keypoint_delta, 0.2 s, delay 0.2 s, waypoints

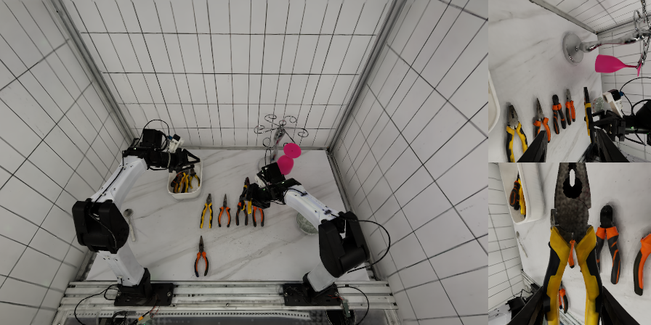R 15 759 437, -65 73 19, 73 68 -8, 52. L -205 652 548, 76 56 33, 62 -78 -11, 46. Camera 899, 0 76 65, 100 0 0

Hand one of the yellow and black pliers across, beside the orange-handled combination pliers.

R528495486593579498545505508 L487525507434590513406543498
